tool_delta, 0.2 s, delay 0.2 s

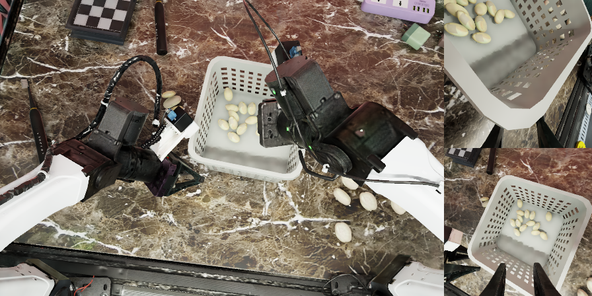R 77 668 290, -29 81 50, 95 22 20, 29. L -65 801 226, 74 68 3, 52 -54 -66, 33. Camera 883, -1 94 33, 100 1 0

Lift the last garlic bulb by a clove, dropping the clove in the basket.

R500500500500500500501 L501460468490491490499
